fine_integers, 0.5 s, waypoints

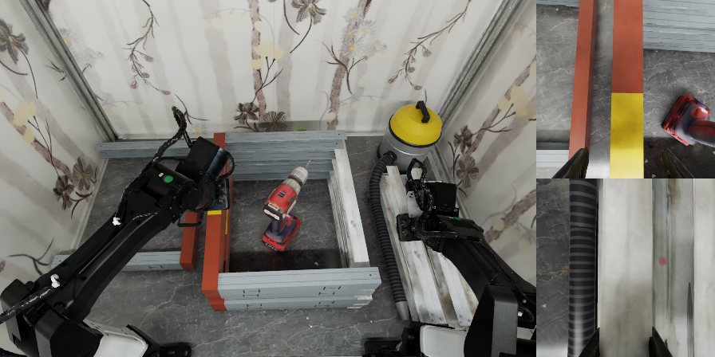R 306 -362 88, 49 -9 -87, 2 -99 11, 34. L 322 149 235, 50 -5 -86, 3 -100 7, 60. Camera -81 20 876, 57 -1 -82, -2 -100 -1
30605,-36182,8772,29390,669,7594,3419,32154,14876,23467,29713,700,8030,5959

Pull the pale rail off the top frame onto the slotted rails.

30219,-35573,6372,29728,1035,7820,0,32200,16875,33467,24064,3995,10041,5928
